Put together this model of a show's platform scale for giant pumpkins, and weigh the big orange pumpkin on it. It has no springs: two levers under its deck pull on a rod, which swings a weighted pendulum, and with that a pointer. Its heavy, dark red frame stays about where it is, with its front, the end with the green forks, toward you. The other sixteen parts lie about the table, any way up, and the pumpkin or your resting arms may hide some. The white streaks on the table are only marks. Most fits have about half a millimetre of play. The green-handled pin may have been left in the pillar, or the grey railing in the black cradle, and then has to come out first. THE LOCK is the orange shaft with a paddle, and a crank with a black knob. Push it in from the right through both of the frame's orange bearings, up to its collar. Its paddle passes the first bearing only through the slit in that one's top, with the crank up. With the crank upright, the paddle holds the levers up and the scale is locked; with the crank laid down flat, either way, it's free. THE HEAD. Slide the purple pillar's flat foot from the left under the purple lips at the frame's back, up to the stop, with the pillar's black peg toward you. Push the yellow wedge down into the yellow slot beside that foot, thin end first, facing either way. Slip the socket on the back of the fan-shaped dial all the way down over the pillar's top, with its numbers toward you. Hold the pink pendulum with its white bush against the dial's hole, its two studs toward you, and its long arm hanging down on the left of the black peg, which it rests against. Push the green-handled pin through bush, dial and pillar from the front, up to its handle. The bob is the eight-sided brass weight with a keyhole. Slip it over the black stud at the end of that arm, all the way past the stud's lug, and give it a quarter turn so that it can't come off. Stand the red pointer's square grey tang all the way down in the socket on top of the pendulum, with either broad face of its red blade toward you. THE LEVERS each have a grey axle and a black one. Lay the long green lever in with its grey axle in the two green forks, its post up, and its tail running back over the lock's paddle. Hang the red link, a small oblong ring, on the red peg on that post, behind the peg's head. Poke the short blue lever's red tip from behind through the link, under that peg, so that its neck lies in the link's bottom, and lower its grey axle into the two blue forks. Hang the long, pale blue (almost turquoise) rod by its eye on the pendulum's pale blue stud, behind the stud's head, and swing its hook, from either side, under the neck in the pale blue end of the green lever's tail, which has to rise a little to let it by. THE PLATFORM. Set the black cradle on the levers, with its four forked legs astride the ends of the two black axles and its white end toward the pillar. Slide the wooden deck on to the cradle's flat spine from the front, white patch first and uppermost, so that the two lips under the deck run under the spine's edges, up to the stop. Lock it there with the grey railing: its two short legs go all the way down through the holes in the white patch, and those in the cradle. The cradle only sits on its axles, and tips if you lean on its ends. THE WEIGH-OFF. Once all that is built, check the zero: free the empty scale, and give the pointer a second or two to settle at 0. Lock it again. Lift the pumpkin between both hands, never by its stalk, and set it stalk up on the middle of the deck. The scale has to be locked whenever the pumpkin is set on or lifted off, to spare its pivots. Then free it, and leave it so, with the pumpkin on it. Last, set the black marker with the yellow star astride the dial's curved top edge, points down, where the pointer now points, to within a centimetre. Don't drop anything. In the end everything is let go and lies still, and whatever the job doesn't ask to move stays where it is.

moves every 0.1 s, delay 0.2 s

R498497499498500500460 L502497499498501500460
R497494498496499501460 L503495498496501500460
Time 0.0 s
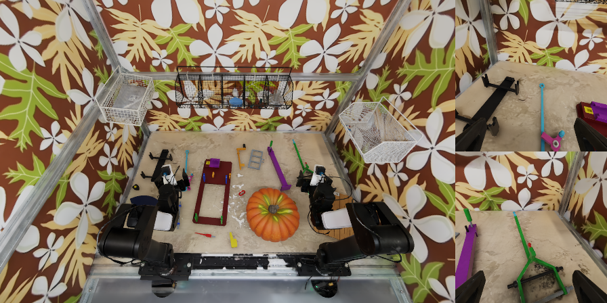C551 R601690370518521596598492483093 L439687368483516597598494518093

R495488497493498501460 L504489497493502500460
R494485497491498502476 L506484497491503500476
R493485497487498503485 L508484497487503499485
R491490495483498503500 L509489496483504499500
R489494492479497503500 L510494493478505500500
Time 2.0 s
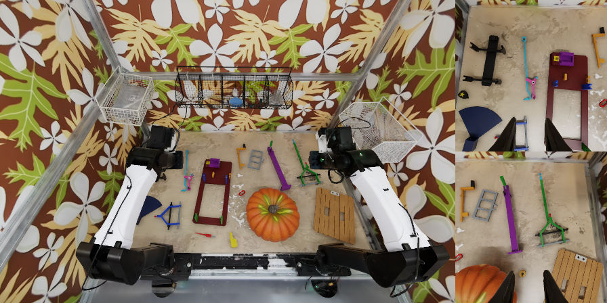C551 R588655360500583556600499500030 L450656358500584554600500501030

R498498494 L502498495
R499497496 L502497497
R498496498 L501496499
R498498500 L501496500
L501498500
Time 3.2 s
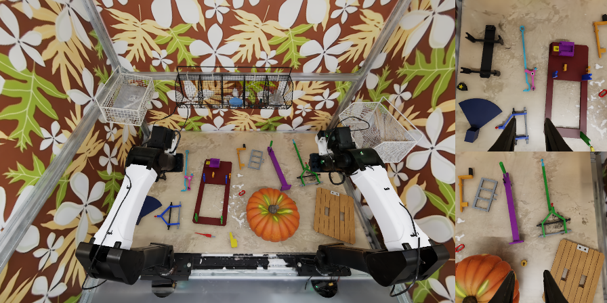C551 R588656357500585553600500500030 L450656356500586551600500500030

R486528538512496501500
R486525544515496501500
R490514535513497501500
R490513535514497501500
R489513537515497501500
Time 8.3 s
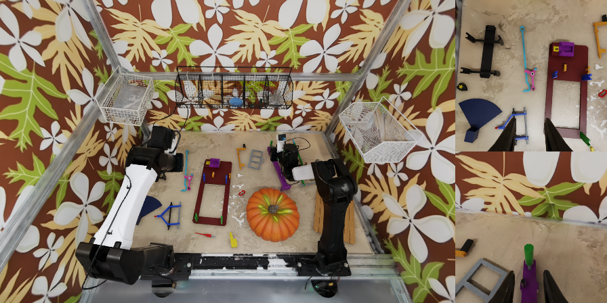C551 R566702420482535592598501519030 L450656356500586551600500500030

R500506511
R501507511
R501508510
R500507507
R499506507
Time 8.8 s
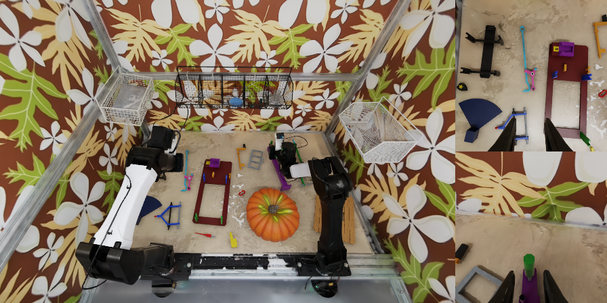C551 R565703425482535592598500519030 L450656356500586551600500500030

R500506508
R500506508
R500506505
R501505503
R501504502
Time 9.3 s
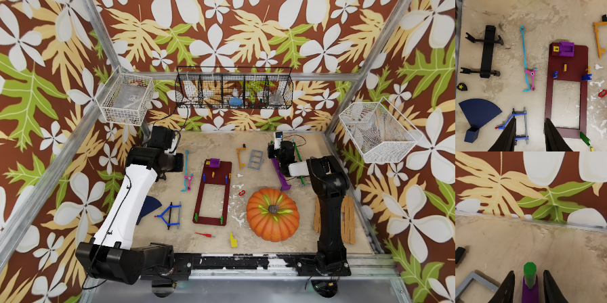C551 R564704427482535592598500519030 L450656356500586551600500500030

R501504502
R501504502
R501504502
R501503501
R501502500
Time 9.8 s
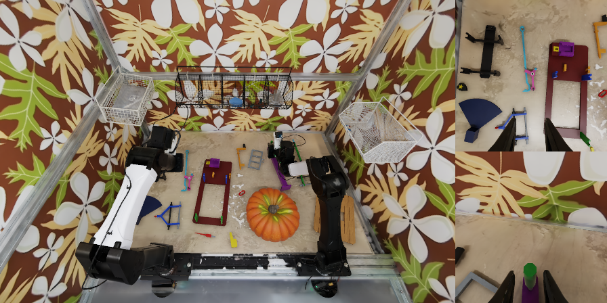C551 R564705427482535592598500519030 L450656356500586551600500500030

R501501500
hold
hold
hold
R501500500500501500470
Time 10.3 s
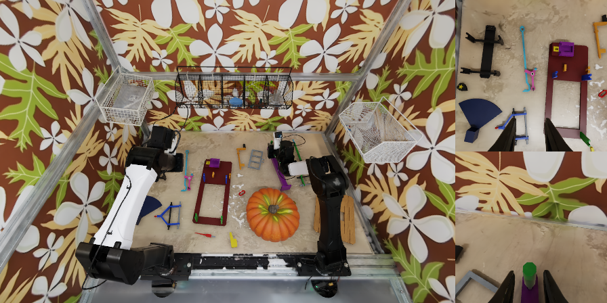C551 R564705427482537591598500519030 L450656356500586551600500500030

R500500500500501500470
R500500500500501500488
R500500500500501500490
R500500500500501500490
R499500500500500501490
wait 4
R498496500
R497492500
R497489500
R499486500
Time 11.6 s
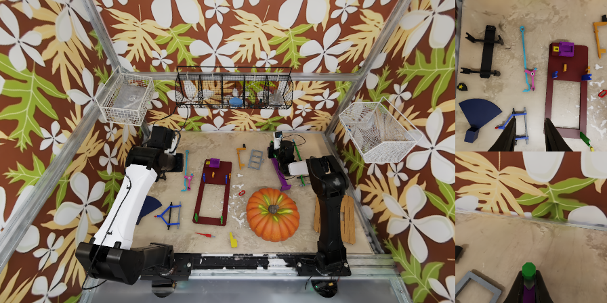C551 R564705428482537591598500519011 L450656356500586551600500500030

R500486500
R500486500
R500486499
R500486499
R500486499
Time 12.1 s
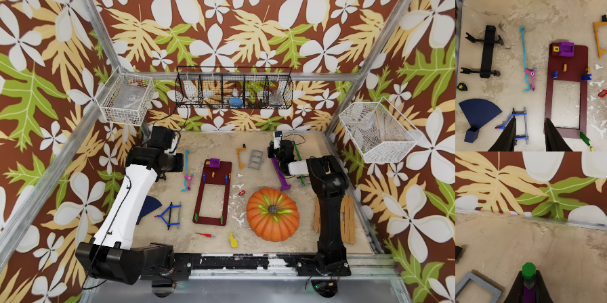C551 R564705428482538591598500519011 L450656356500586551600500500030

R500486499
R500486500
R500487500
R500488501503500500490
R500489501504500500490
R500492501503500500490
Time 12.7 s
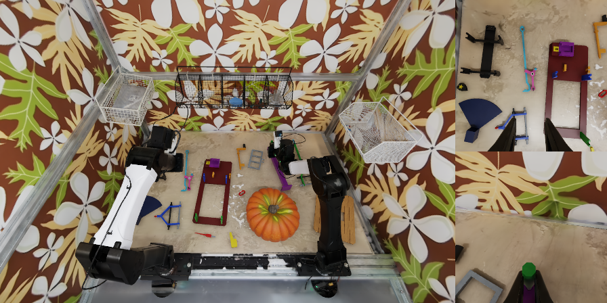C551 R564704427482539590598501519011 L450656356500586551600500500030

R500495501
R500497501
R500498501
hold
hold
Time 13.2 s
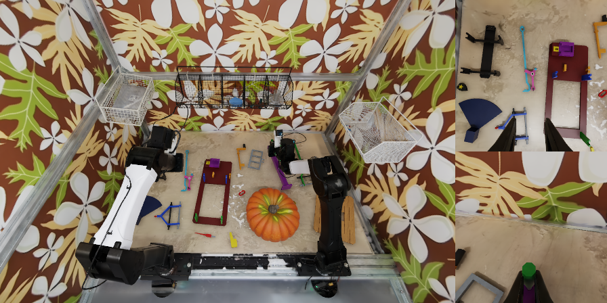C551 R564702428482537591598501519011 L450656356500586551600500500030

hold
R500502499
R500502499
R500503499
R500502499
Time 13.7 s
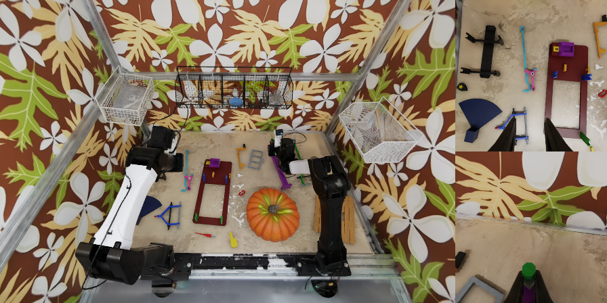C551 R564702428482536592598501519011 L450656356500586551600500500030

R500502499
R502502499500496499490
R503501500500492499490
R502501500500487499490
R501499500501483500490
R500499500501481500490
R497499499500479500490
R493500499500478500490
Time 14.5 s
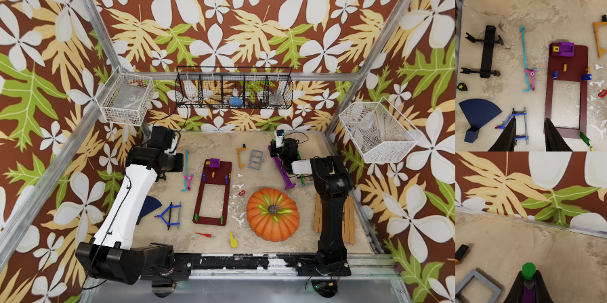C551 R566702428473536589596499529011 L450656356500586551600500500030

R491500499500478500490
R492501500500477501490
R493505499499477501490
R494509498497477500490
R494516497495477500490
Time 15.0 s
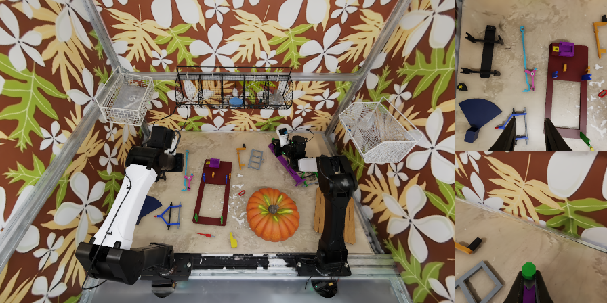C551 R566698428454533582587498550011 L450656356500586551600500500030

R493521495494479500490
R493523494494480500490
R494523493493485501490
R495521495494489501490
R496520495494493501490
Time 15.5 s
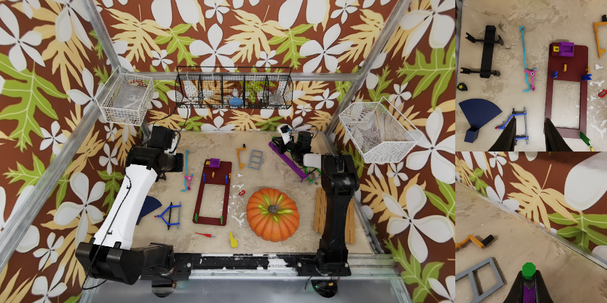C551 R565697429438533572575496566011 L450656356500586551600500500030

R497519497494495501490
R498518498494496502490
R499518499495497502490
R500516499495498501490
R501511498496499501490
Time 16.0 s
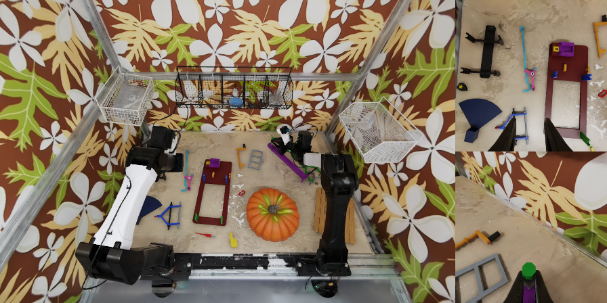C551 R564699428435534568572498570011 L450656356500586551600500500030

R501504499
R500498501
R500497501
R500498501
hold
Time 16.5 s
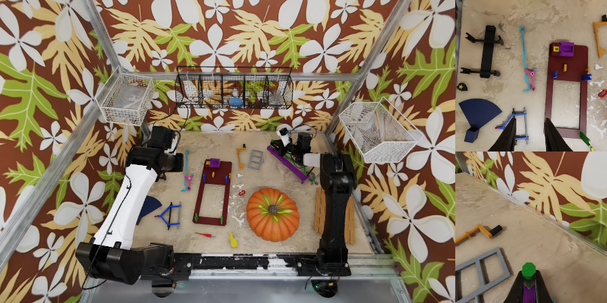C551 R564702427434536566571501571011 L450656356500586551600500500030

hold
R498499500500504500490
R496499500501507500490
R497500500501512500490
R498499499501516500490
R498495500501519501490
R500488502503520501490
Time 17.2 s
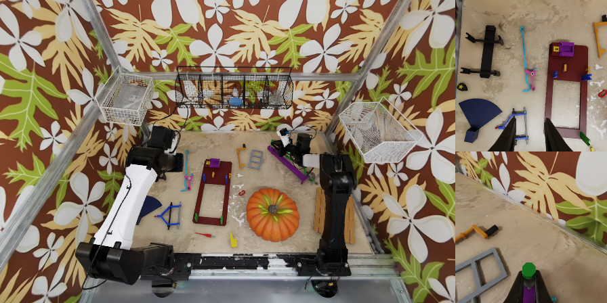C551 R564705427439537570576502565011 L450656356500586551600500500030

R502486502502521501490
R503486502502522501490
R503486502503522501490
R504487501503522501490
R504487501503521501490
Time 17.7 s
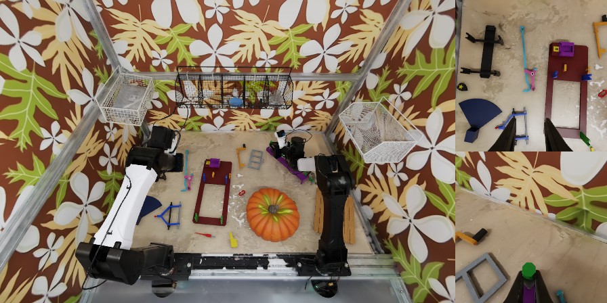C551 R563705428455538581588501548011 L450656356500586551600500500030

R505487500503520501490
R505487499504515501490
R505487497505511500490
R505487497506507500490
R505487497506506500490
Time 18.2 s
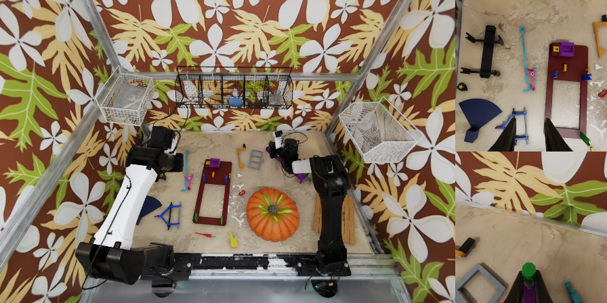C551 R563705428469537587594500533011 L450656356500586551600500500030

R507486498505505502490
R509487498504505503490
R508487498503504503490
R506487498503504502490
R502487498503503500490
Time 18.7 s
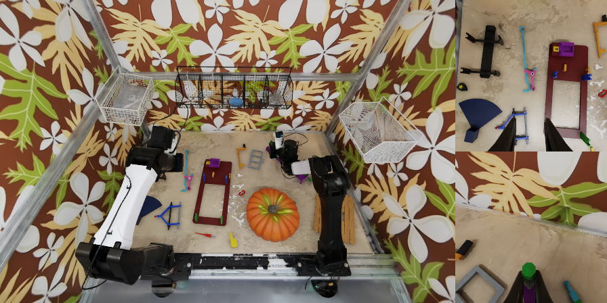C551 R563705428470535589595501532011 L450656356500586551600500500030

R499486497503503499490
R499486497503503497490
R500486498503503496490
R501486498502503497490
R501486498502503497490
R504485499502503499490
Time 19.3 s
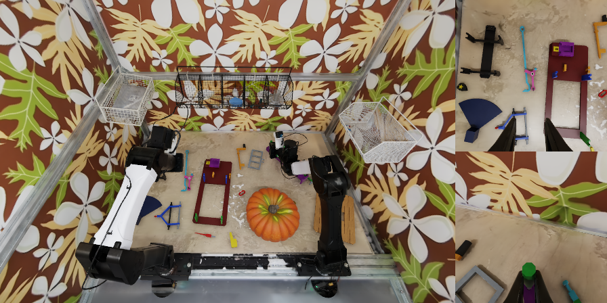C551 R563705428471535589595500531011 L450656356500586551600500500030

R506485499501503500490
R506486500501503502490
R506488500501503504490
R504489500501502503490
R503489500501502503490
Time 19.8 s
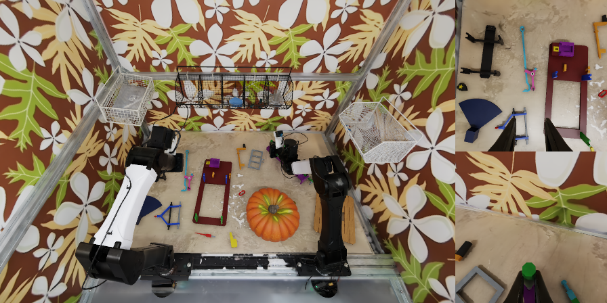C551 R564704428472536589595500530011 L450656356500586551600500500030

R500488500501501501490
R498487499501501499490
R497486500502501497490
R498484501503501496490
R500484502503502497490
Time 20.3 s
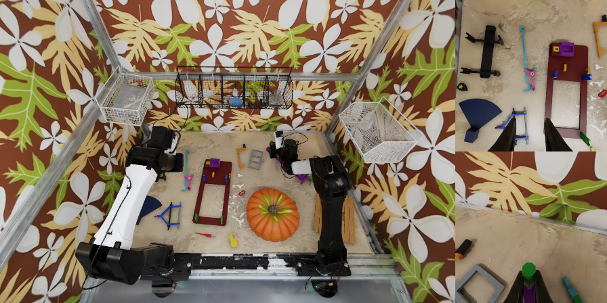C551 R564705427472538588595501530011 L450656356500586551600500500030

R499483502503501498490
R502482503503502500490
R505482504503502502490
R505482504503502503490
R505481504502502504490
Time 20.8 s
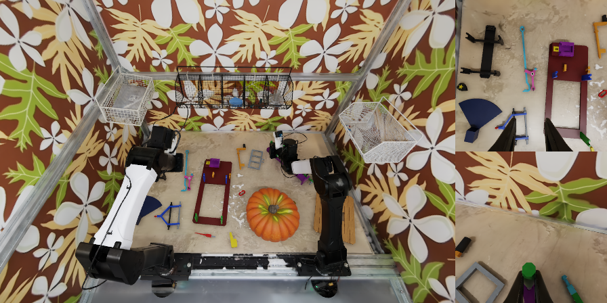C551 R564705427473540588596499530011 L450656356500586551600500500030

R503481504502501504490
R503481504502502504490
R500481504503501502490
R497481503503500500490
R497481503504500499490
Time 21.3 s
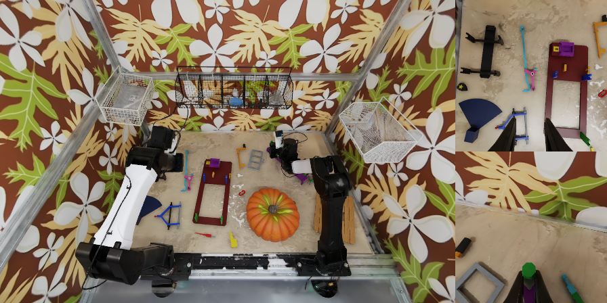C551 R564705427473540587596501529011 L450656356500586551600500500030

R498481503504501500490
R501481503504501500490
R501481503504501500490
R500481503504501500490
R500481503504501500490
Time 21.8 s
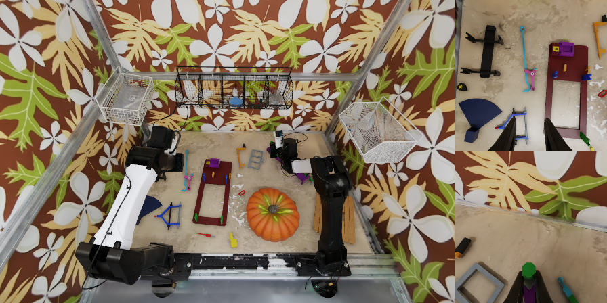C551 R564705427473541587596501529011 L450656356500586551600500500030

R500482503504501500490
R500485503503501500490
R500492502
R500498501
R500502500
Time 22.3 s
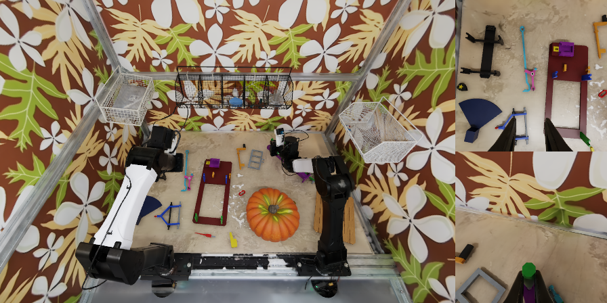C551 R564700428474538589596500528011 L450656356500586551600500500030

R499503499
R499503499
R499502499
R500502500
R500502500
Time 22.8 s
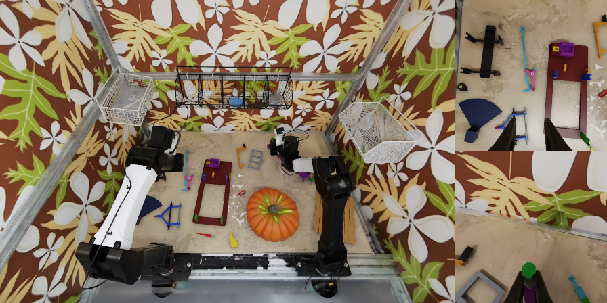C551 R564699428474538589596500528011 L450656356500586551600500500030

R500502500
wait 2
R502496500
R504490501
R502486500500502500490
R500481500
R500481501502506501490
R499484501502509501490
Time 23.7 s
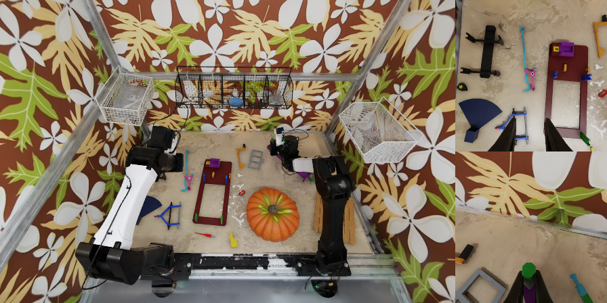C551 R564699428475540588596500527011 L450656356500586551600500500030

R500490501501512501490
R502494501500514501490
R505494501500516502490
R506494502501518502490
R507496502501518502490
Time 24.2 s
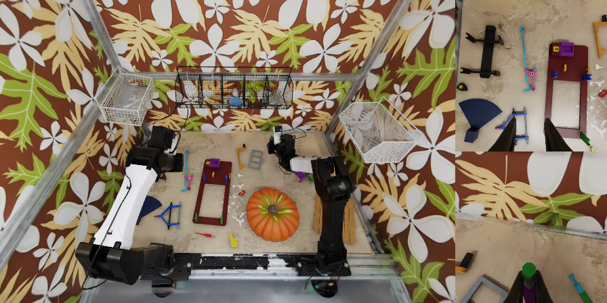C551 R562696428485539591599499517011 L450656356500586551600500500030

R507499501501517502490
R507505501500517502490
R508510501499517501490
R508515501499516501490
R507522500498514501490
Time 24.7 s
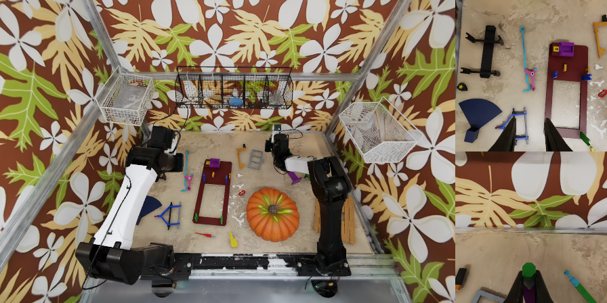C551 R562693428501536593600500499011 L450656356500586551600500500030

R507527499496511500490
R507530499496509500490
R506528499496508500490
R505526500497508500490
R503524499497506500490
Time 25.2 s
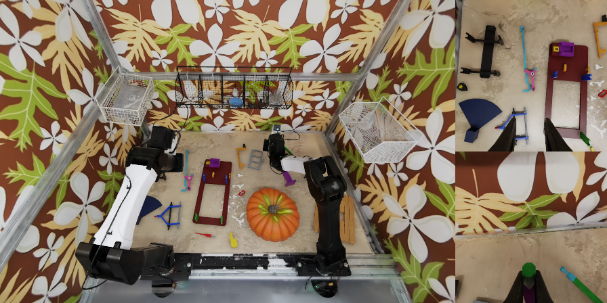C551 R563694428512536593599500487011 L450656356500586551600500500030

R503522499497505500490
R503520499497503500490
R503519499497503500490
R503519499497502500490
R503519499497502500490
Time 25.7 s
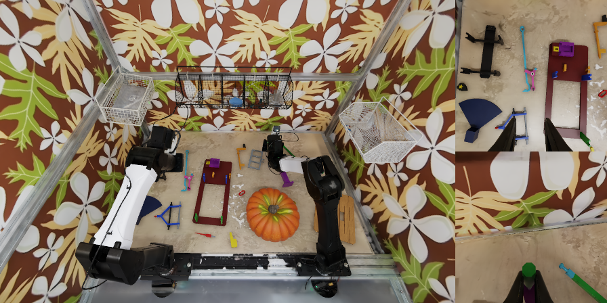C551 R564696428515536592599501484011 L450656356500586551600500500030

R502517499497501499490
R502511499
R501504500
hold
hold
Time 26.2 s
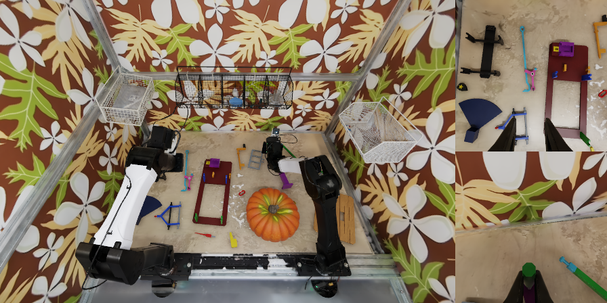C551 R564701428516538591598500482011 L450656356500586551600500500030

hold
R500503500
R500506501
R500507501
R500509501499500500490
R500507501
R499505502
R499505502
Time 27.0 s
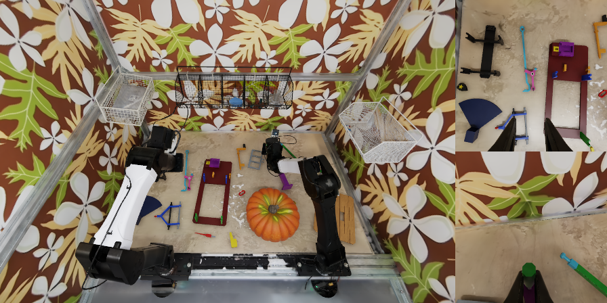C551 R564704427517540590598499482011 L450656356500586551600500500030

R499503502
R499500502
R499500502
R499500502
R499500502
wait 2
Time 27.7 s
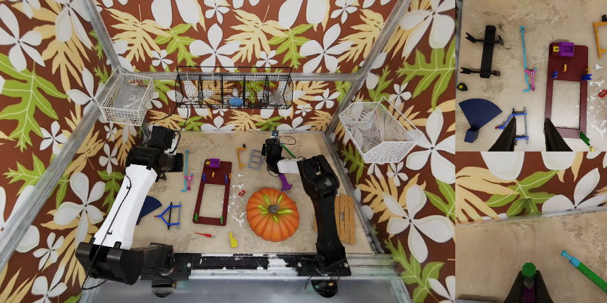C551 R564705428517540590598499482011 L450656356500586551600500500030

hold
R500500501500500500520
R500500500500500500520
R500500500500500500516
R500502499
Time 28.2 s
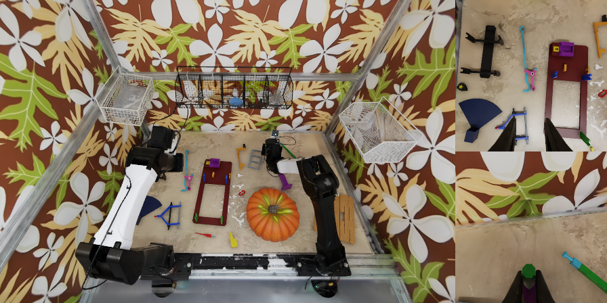C551 R564704428517538591598499482029 L450656356500586551600500500030

R500504498
R500504498
R501504498
R500503498
R500503498
R500504498
R501503498
R500503498
R500503498
R500503498
R500503499
R500502499
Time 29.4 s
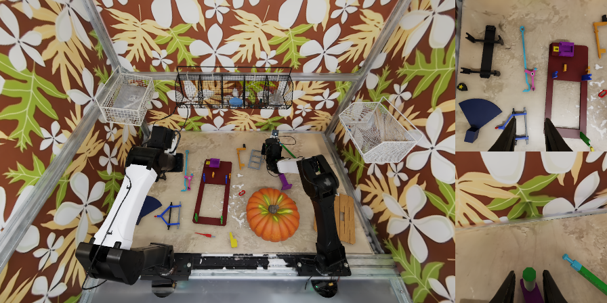C551 R564704428517538591598499482029 L450656356500586551600500500030

R500502499
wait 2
R500493493499500500512
R498485487499500500512
R499481481498499500507
R499471481
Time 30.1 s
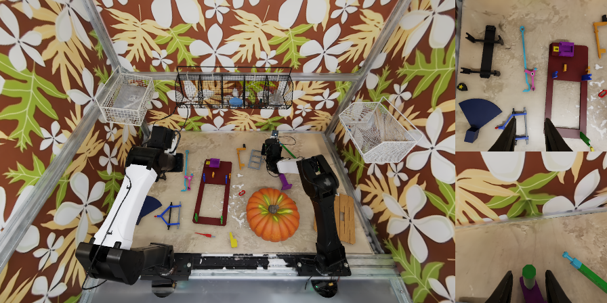C551 R564707426517541589598498482040 L450656356500586551600500500030

R503466482497498502500
R508471482493496503500
R509481476486493502500
R508490470481490502500
R510497466477489502500
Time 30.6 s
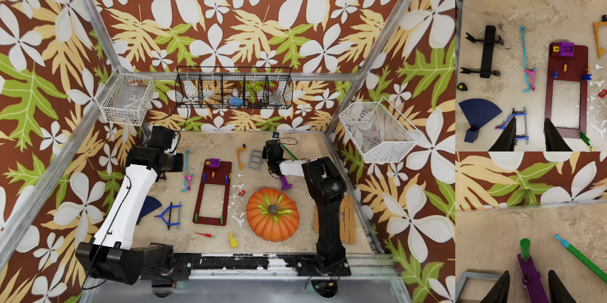C551 R564702418515549586599496486041 L450656356500586551600500500030

R510501462475488502500
R509503459474488502500
R507504457473487502500
R507504457473486502500
R507501458473486502500
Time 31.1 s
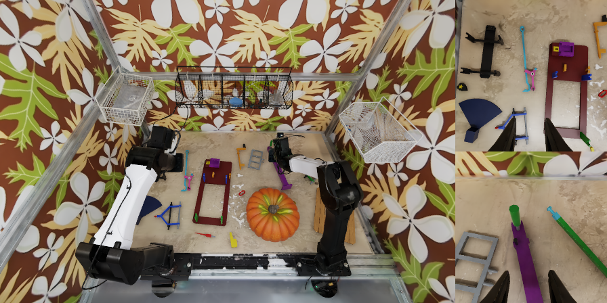C551 R568703407507570571600495496041 L450656356500586551600500500030

R505495462476486502500
R503489468480487503500
R502487472484489503500
R502487476487490503500
R501486481490492503500
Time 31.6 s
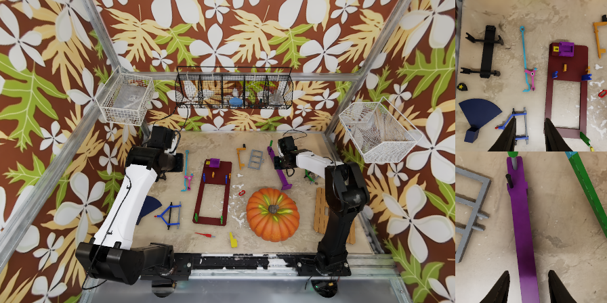C551 R572709392499590543599496510041 L450656356500586551600500500030

R501484486492493504500
R500483491495494504500
R500485496497495504500
R499490498499496503500
R498492500500496503500
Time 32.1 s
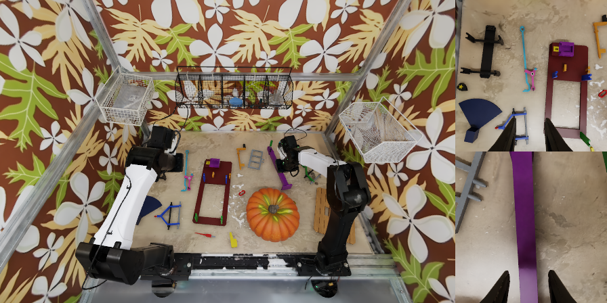C551 R573710386497595531599498516041 L450656356500586551600500500030

R498493502501497503500
R498493502501497503500
R499493502501498503500
R499493502501498503500
R499493502501498503500
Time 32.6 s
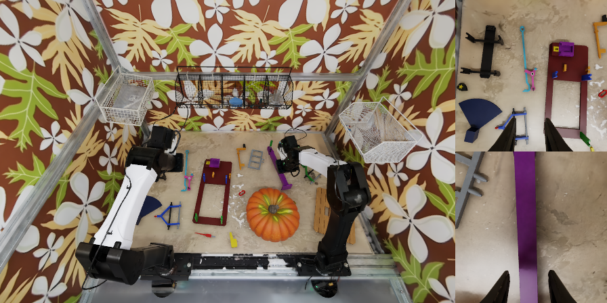C551 R573710386497595530598498517041 L450656356500586551600500500030

R499493502501498503500
R499493502501498503500
R499493502501498503500
R499493502
R499493502
R499493502
R499493502
